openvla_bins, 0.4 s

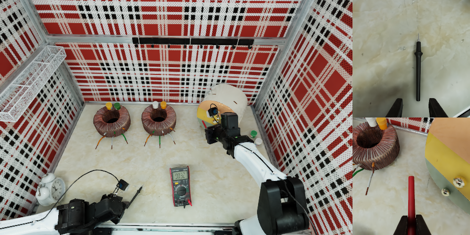R 149 60 876, -33 -12 94, 92 -25 29, 8. L -218 350 774, 31 11 94, 86 40 -33, 29. Camera 887, 1 -66 -76

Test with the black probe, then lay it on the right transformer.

135 151 129 119 162 173 0 128 128 128 128 128 128 89
